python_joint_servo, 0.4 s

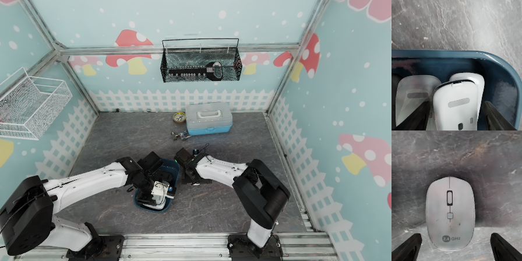R joints 45 103 62 -40 11 43, 265 -85 37, 24 -2 -97, 1 -100 3, 86. L joints -43 90 54 -49 13 59, 177 90 61, -8 -23 -97, -98 21 4, 65. Camera -53 -78 797, 63 0 -78, 0 -100 0
right.servo_j([0.789, 1.797, 1.088, -0.700, 0.189, 0.758])
right.gripper.move(0.086)
left.servo_j([-0.747, 1.571, 0.940, -0.850, 0.229, 1.025])
left.gripper.move(0.065)

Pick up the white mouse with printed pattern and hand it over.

right.servo_j([0.785, 1.830, 1.068, -0.629, 0.172, 0.729])
left.servo_j([-0.739, 1.521, 1.026, -0.959, 0.226, 1.038])
left.gripper.move(0.064)
